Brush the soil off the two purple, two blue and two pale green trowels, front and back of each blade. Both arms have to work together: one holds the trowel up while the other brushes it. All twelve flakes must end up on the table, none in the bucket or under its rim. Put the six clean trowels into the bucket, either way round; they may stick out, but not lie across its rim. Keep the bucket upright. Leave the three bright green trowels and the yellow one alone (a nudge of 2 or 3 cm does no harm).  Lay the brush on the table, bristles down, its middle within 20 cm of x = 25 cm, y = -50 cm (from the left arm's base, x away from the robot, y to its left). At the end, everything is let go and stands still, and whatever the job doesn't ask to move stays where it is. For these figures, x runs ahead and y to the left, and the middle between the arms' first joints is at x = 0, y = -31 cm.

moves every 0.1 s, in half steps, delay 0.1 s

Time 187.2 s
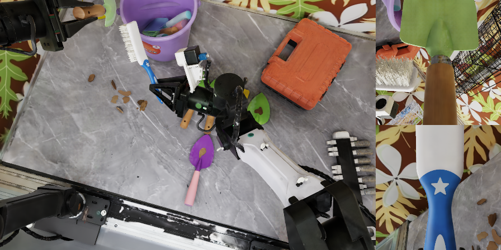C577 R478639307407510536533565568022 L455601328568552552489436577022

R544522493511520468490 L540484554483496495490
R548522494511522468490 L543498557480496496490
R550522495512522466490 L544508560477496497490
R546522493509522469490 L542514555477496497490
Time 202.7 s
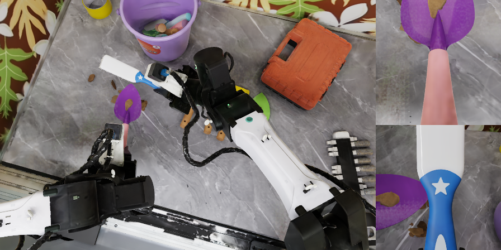C577 R477649310419549531531491595022 L455656271497575566599512491024

R450514485495482496490 L456484527494506504490
R451514488494486498490 L458486528495504502490
R461512490496488498490 L474486520496508500490
R467512490496492498490 L494490508496510498490
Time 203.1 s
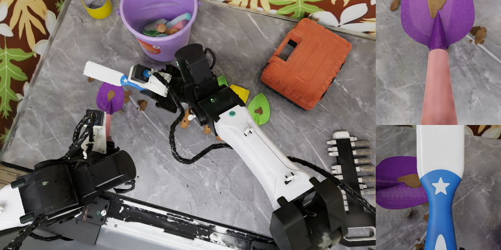C577 R468651309417550525524490597022 L446654276492576564599516494024

R472508495496494498490 L508492501497510497490
R471506496 L513494499499508493490
R475506498 L513492499501506492490
R479508498 L513492501502504490490
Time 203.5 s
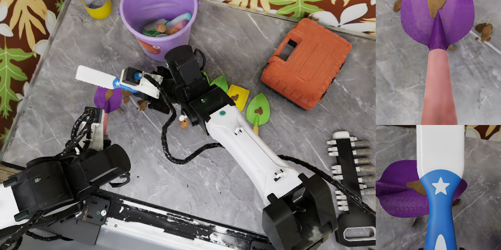C577 R464652308417550523521490597022 L444654277491578562598519490024

R482508501 L513492501502502490490
R482508501 L513492501502502490490
R480508502 L510494502501500492490
R487506501 L508496501
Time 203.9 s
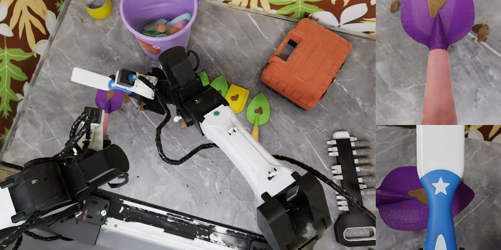C577 R461653307417551522520490597022 L445653276494578563598517489024

R490504502 L506496502
R497502503 L504498502
R498500504
R498500504
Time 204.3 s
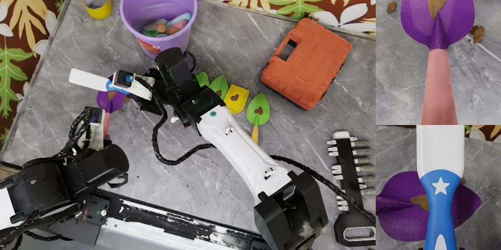C577 R460653307417551522520490597022 L446653277495578563598515489024

R498500504
hold
R500504500
R501506498
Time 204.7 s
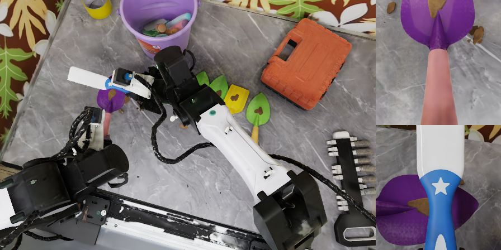C577 R459653308417551522520491597022 L446653277495578563598515489024

R501504498
hold
hold
hold
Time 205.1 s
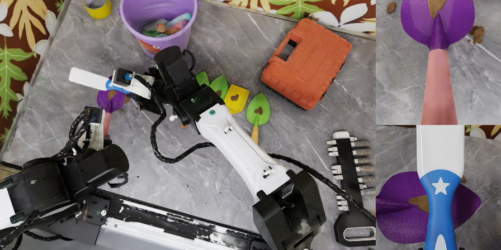C577 R459654307417552522521492598022 L446653277495578563598515489024

hold
L504468506
L507440514
L507434514
L500454506
R503506499 L497468501500504506490
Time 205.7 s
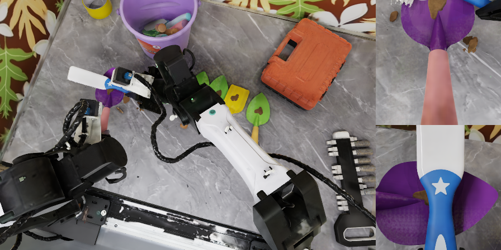C577 R459652308416550522520491598022 L447646278496578563599512491024

R514514497 L499470502502504505490
R523516497 L503470503
R541522496 L504472506506502502490
R551524491496502494490 L505472509506502500490
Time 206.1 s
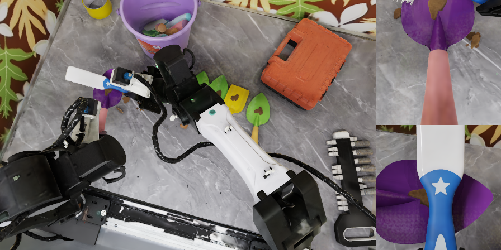C577 R459652307415549521519491598022 L446644277494580560598515490024

R565520491496502494490 L506472511509502499490
R567512489 L505472513512502498490
R566506487 L503476514512500498490
R570504488 L496478516513496501490
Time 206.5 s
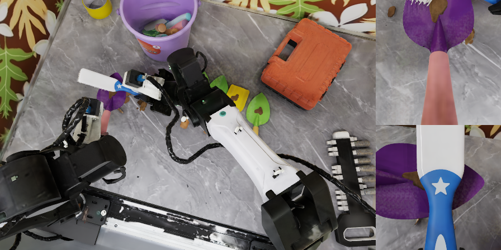C577 R465654307415549521520492598022 L449643276498581558598513486024

R570478493492502503490 L489470521509488493490
R569450497485502511490 L489464526504482480490
R551438491483502515490 L494464526502482475490
R531434489477500523490 L504466521495482465490
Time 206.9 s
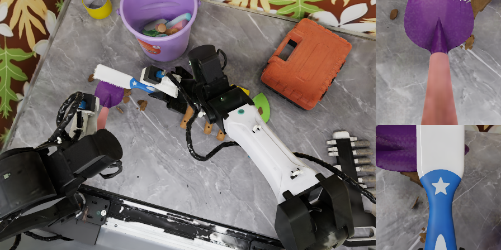C577 R475653308415549521522497597022 L447640279497580560599509492024

R510424491476500531490 L515472515489486459490
R493424495475500539490 L520474515483486452490
R483424499477500544490 L523474512481488447490
R476428505478500547490 L526470511482488445490
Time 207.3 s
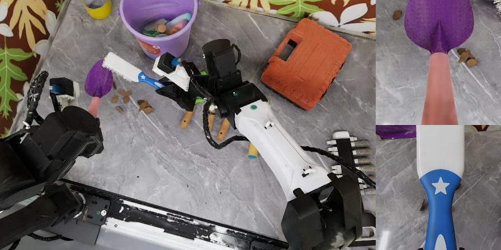C577 R478649309411542518526514596022 L445635283503582557599491507024

R474442506475502548490 L529468512483490443490
R471456507473502547490 L531466513484492441490
R472470510472502547490 L532466516482492440490
R471472512472502545490 L532464516483492438490
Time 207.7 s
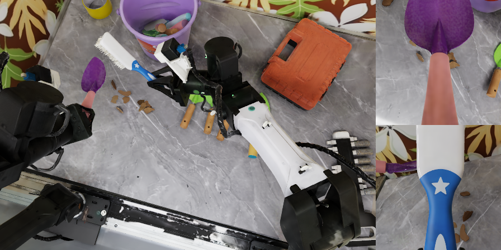C577 R475641311405525517525532592022 L444631286516584552592469522024

R472466510472502545490 L533464518484492439490
R469458506476502546490 L533462518485492437490
R466456503476502546490 L533460520487492438490
R465456500476502546490 L529456523487492438490
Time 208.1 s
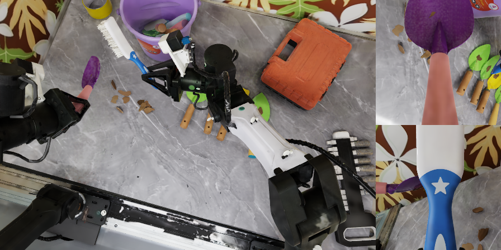C577 R471640314402508518520551583022 L443627289530582548578450537024

R466458503477504544490 L527456522490492437490
R469454506477506544490 L525454524490492437490
R470448509479510545490 L525454524490494437490
R466442509480510548490 L522450525492494438490
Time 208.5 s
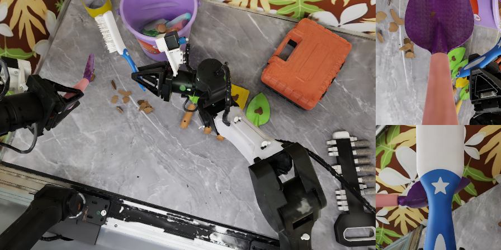C577 R465640315402494519510568573022 L442623293543576548557436551024

R460440507482512549490 L520450526492492436490
R464444509490510539490 L518448525492492436490
R472450510497508527490 L516448524492492436490
R481452514504508517490 L515450526494492437490
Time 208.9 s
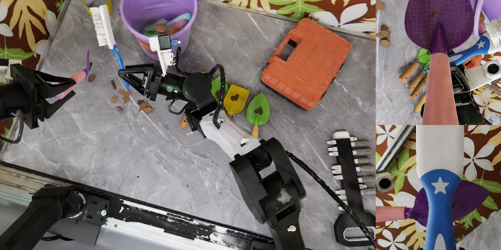C577 R457637315405481524500578563022 L440620297555567549532428562024

R484456517506508511490 L511448524494490437490
R468476504507508509490 L517458516500498450490
R449500492504506506490 L520472509500504465490
R450528474 L523484503501510477490
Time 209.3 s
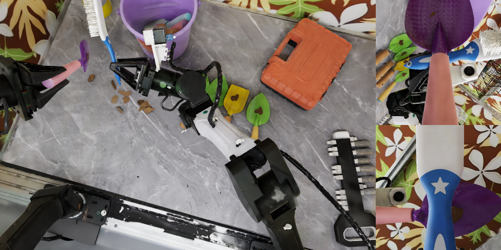C577 R454632317406475525497577564022 L439614300563556553509426567024

R462542467 L520488500503510482490
R486550461506508502490 L518492499504510484490
R496564448506506500490 L520490500506512485490
R494558448508502501490 L520484500507514488490
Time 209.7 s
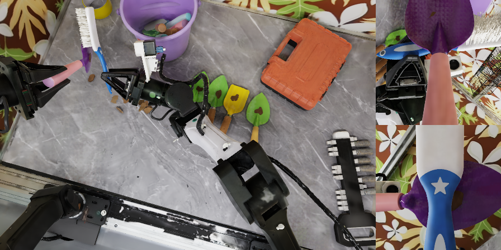C577 R449638313407475528498578562022 L439615301565555553505427569024

R496506474510500502490 L518480499509512489490
R499460502513496501490 L517482496508512491490
R503434519511496500490 L516484494506510492490
R501420524511496500490 L515490491503510493490
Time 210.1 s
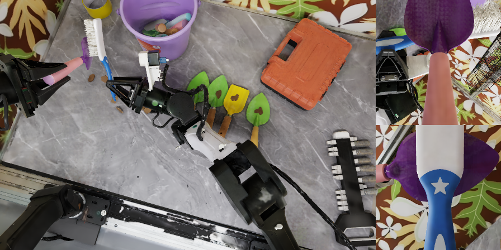C577 R450642312408476530499579561022 L439614302567552554505425566024

R497412523511496500490 L512496488496506494490
R483440495508494501490 L509502489495504496490
R471466470508492501490 L504506491494500500490
R471500446508492501490 L500506494
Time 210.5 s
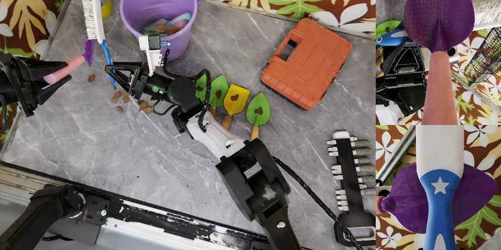C577 R451636318408475531500578562022 L441612302570548552505423564024

R471520431508492501490 L500506496
R473540415509492499490
R474548407509490499490 L498498504
R501518425512486497490 L499496513506500502490
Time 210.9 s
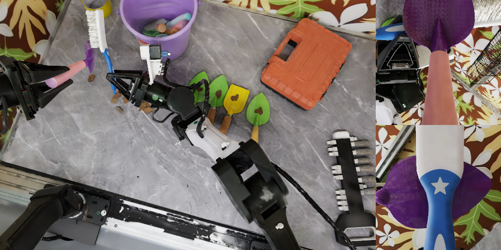C577 R450642314409476533501580560022 L441614300570550550504427568024

R533480449515482495490 L499498519506500500490
R544452469519484497490 L497500518
R553410481522484500490 L493506521
R554388490523486501490 L488512523
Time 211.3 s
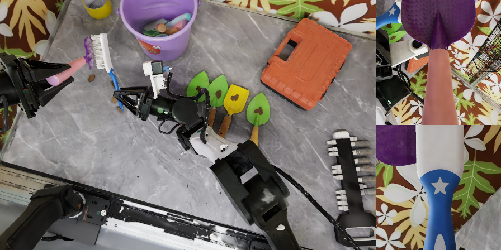C577 R453650307405483527502582557022 L442612301572548550505424565024

R552392494522488500490 L485516524498494504490
R544414495515492500490 L484518523496492505490
R535436495510492498490 L483518521498492506490
R526452494508494497490 L483518519495492507490
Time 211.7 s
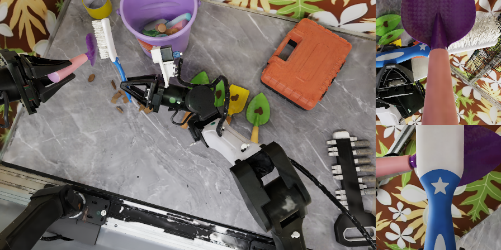C577 R460638308404481521498578563022 L442612303573546550505423564024

R522452494508494497490 L483518519495492507490
R518446493509496499490 L481518518495492507490
R519440495511498500490 L482516516498492506490
R522436499513498501490 L482512516500492506490
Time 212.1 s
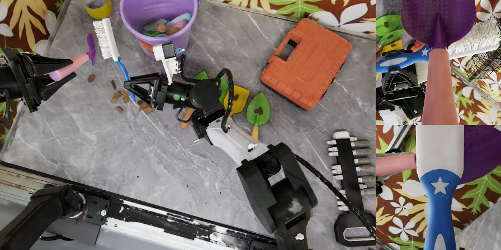C577 R462638308403484518498580560022 L442613304574547549505424565024

R522436499512500503490 L482512516500492506490
R520434500514500504490 L482514516497490507490
R516436498514500504490 L480516516497490507490
R512440497516500504490 L480516516497490507490
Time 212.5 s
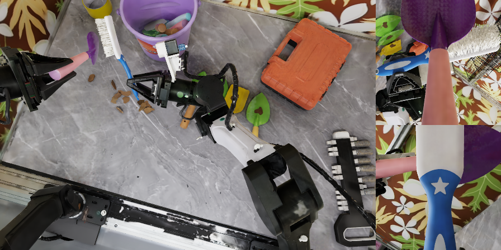C577 R464636309402486517499580559022 L442613304574546549505424564024

R510440496516500504490 L481516514497490507490
R510440496515502506490 L481516514495490507490
R510438496517502507490 L481516514495490507490
R510438498517502507490 L481516514495490507490
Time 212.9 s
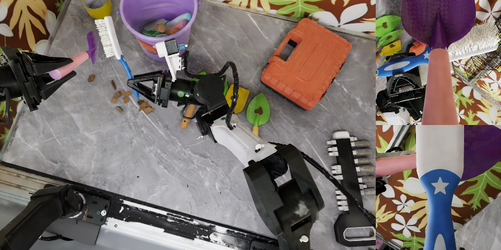C577 R464636308402487516499581559022 L442613304574547549505424564024

R510444498515502506490 L485512509498492506490
R507462499511502505490 L489506506498494504490
R503486499508502501490 L492504503
L495502502
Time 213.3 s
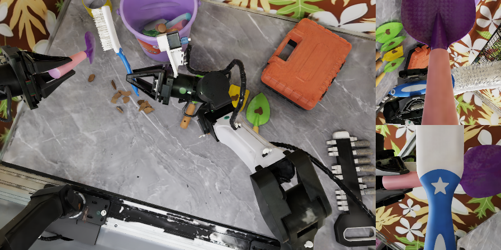C577 R465628308403483516497577564022 L441615305571549551506424565024

R497508501
R497506501
R499506502
R499506502
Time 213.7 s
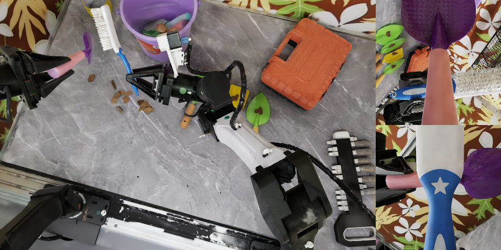C577 R465628308403483516497576565022 L440615306570549551505425565024

R499506502
R499506502
R499506502
R499506502
R499506502
R499506502
R499506502
R499506502
R499506502
R500506500
R500506500
R520520483503502488490 L509482515497500492490
R539534464506504474490 L518464529493498486490
R555542447509506463490 L527446544493498482490
R562526440515504459490 L534432549496500479490
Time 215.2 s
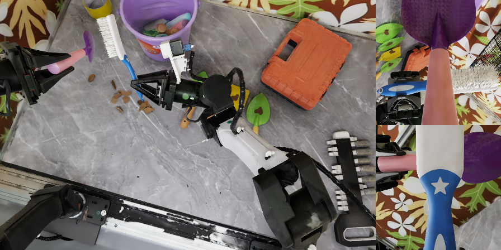C577 R468634306402490518504576565022 L441614309571549550501428569024

R562518435521502457490 L538432549494500478490
R561534432517502455490 L539434551494500478490
R559554432512502451490 L543440553491500479490
R562566431508502449490 L543442553491502479490
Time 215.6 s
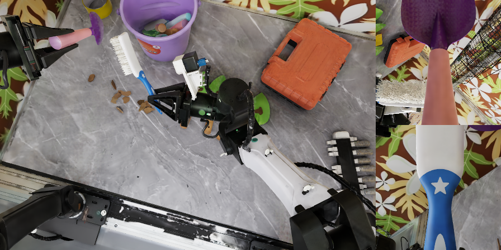C577 R478635297403507522521566572022 L445606317575544548494431572024

R566568432508504449490 L544448555491502481490
R568566431508504451490 L546454556492502483490
R569564429508504451490 L549462558491502485490
R569564429508504451490 L551468559490500487490
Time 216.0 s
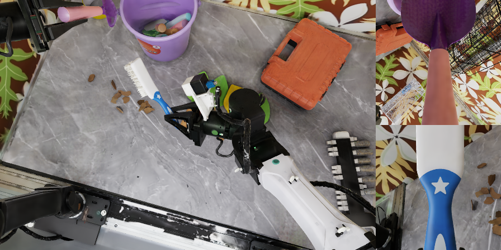C577 R487643288408527527538554575022 L452600326579541545489437577024

R570562427508504451490 L548478561489500489490
R570562427508504451490 L547488563488498493490
R572562428508504451490 L543502564486496496490
R572562428508504451490 L543512564487496501490
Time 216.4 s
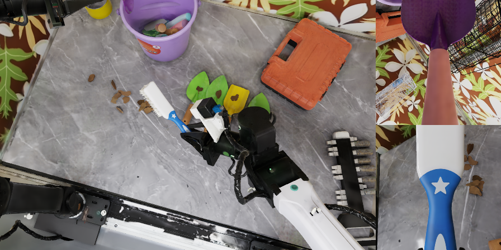C577 R497650279417545533552538577022 L459599336582540541487444582024

R572564426505504452490 L540524558485496505490
R572562426505506452490 L536534554484494506490
R571564426504506454490 L532548548481494509490
R566564426503504456490 L529556545480494511490
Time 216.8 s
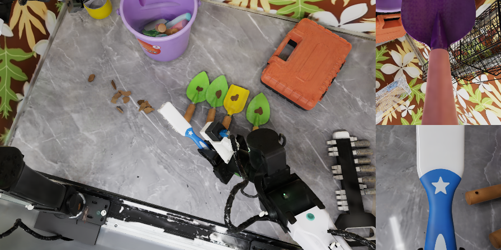C577 R508657271431560541562519576022 L465603346582543538487450586024

R565570430501504461490 L526560541481494514490
R563572433501502468490 L524564536480494516490
R560578436498502475490 L522568531480494517490
R554578438496500483490 L520570530481494518490
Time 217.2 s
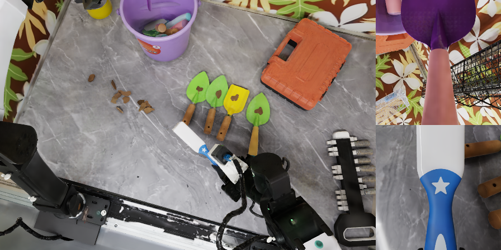C577 R518666262445570546566503575022 L469612353579551534488458590024

R546580448497498492490 L517576527481494520490
R538580455 L516578524481494520490
R524578469 L515580521481494520490
R509574480502494505490 L512580518482494523490
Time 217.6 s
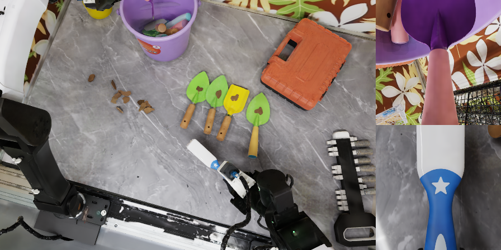C577 R527680254451575544567500574022 L472623358574559531489466593024

R496552490503494508490 L510582517482494523490
R489526500505494509490 L510582517482494523490
R489508495503496508490 L508576512483494521490
R495512487498496506490 L505570509484494522490
